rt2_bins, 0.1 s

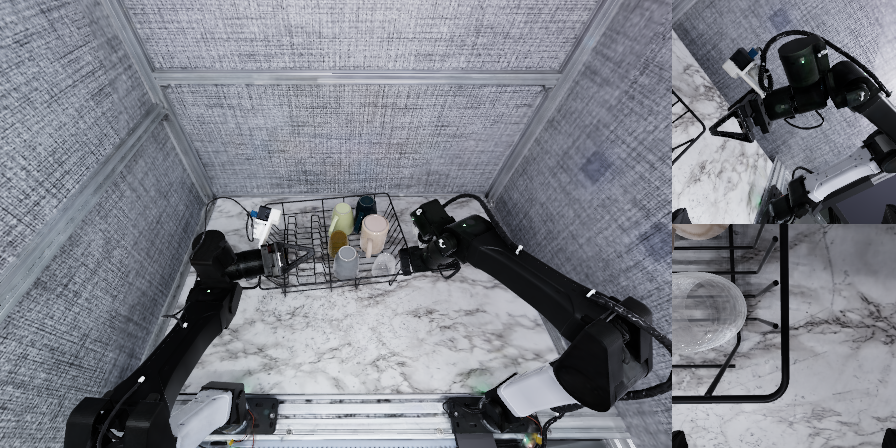R 319 -164 164, 31 2 -95, 12 -99 2, 95. L 264 126 310, 23 -97 1, -56 -13 82, 95. Camera -61 65 795, 64 0 -77, 0 -100 0

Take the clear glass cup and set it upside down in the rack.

0 128 127 128 128 128 128 1 128 128 128 128 128 128 1
